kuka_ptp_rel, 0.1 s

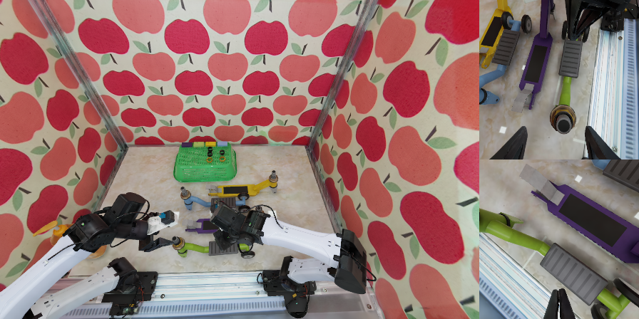R joints 65 68 53 -47 0 29, 120 -43 135, 19 42 -89, 60 -77 -23, 0. L joints -37 43 50 -62 24 32, 112 130 196, 16 -64 -75, -97 -24 0, 57. Camera -142 -90 879, 66 -3 -75, -2 -100 2

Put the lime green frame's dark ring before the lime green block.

L: PTP_REL {A1 -0.05, A2 0.03, A3 0.05, A4 -0.01, A5 0.00, A6 -0.05}
L: GRIP(57.7)
